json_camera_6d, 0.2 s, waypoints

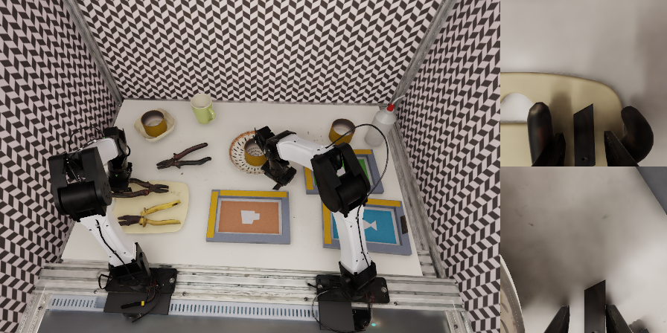R 104 48 1057, 11 44 89, 76 54 -36, 28. L -449 71 1034, -30 54 79, -1 -83 56, 31. Camera 926, -1 -55 -84
{"right": {"position": [0.104, 0.048, 1.057], "rotation": [0.637, -0.721, 0.273, 0.762, 0.538, -0.359], "gripper": 0.028}, "left": {"position": [-0.449, 0.071, 1.034], "rotation": [-0.955, -0.157, -0.251, -0.010, -0.830, 0.558], "gripper": 0.031}}

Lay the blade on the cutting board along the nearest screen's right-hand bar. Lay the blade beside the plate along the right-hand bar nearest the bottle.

{"right": {"position": [0.105, 0.057, 1.058], "rotation": [0.635, -0.720, 0.280, 0.763, 0.529, -0.371], "gripper": 0.028}, "left": {"position": [-0.447, 0.077, 1.044], "rotation": [-0.956, -0.168, -0.240, 0.007, -0.832, 0.554], "gripper": 0.032}}
